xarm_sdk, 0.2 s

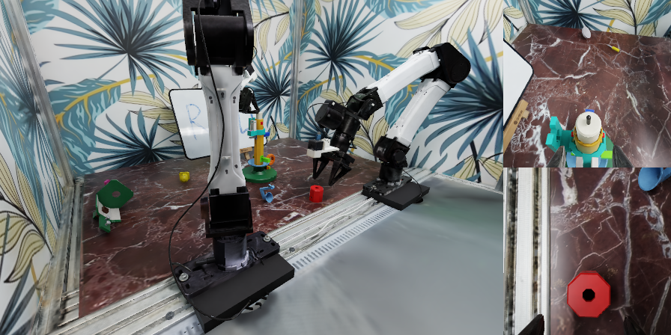R 87 -72 69, 1 49 -87, 100 -4 -1, 58. L 331 21 256, 16 -87 -47, -98 -19 2, 33. Camera -301 462 349, 77 -53 -36, -57 -82 0
right.set_servo_cartesian([87.2, -72.2, 68.8, -179.4, -29.3, 87.4])
right.set_gripper_position(524)
left.set_servo_cartesian([331.5, 20.7, 255.7, 178.0, -62.2, -77.5])
left.set_gripper_position(301)

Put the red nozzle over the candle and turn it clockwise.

right.set_servo_cartesian([91.7, -62.0, 56.8, -180.4, -30.3, 87.0])
right.set_gripper_position(530)
left.set_servo_cartesian([331.5, 20.7, 255.8, 178.1, -62.2, -77.6])
left.set_gripper_position(297)
